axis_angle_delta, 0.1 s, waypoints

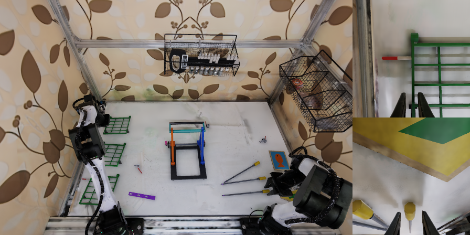R 146 -362 24, -4 31 -95, -100 -9 2, 27. L 522 482 41, 33 -1 -95, 2 -100 1, 16. Camera -130 63 898, 63 0 -77, 0 -100 0

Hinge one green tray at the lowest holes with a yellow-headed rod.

right position: 0.0 0.7 -1.0; rotation: 0.49 -0.66 0.57 0.8; gripper: 2.8
left position: 0.2 -0.2 -0.8; rotation: -0.19 0.27 -0.94 0.3; gripper: 1.5
